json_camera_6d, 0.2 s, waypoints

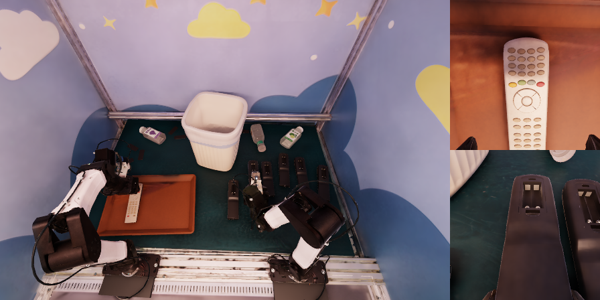R 135 170 950, 6 -37 93, 100 -2 -7, 48. L -406 167 873, 0 41 91, 100 -6 2, 76. Camera 895, -1 -61 -79
{"right": {"position": [0.135, 0.170, 0.950], "rotation": [-0.043, -0.928, -0.369, 0.997, -0.019, -0.069], "gripper": 0.048}, "left": {"position": [-0.406, 0.167, 0.873], "rotation": [-0.063, -0.912, 0.405, 0.998, -0.058, 0.024], "gripper": 0.076}}

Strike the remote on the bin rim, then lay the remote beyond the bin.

{"right": {"position": [0.133, 0.177, 0.958], "rotation": [-0.006, -0.923, -0.384, 0.999, 0.008, -0.036], "gripper": 0.043}, "left": {"position": [-0.406, 0.168, 0.873], "rotation": [-0.063, -0.912, 0.406, 0.998, -0.058, 0.024], "gripper": 0.076}}
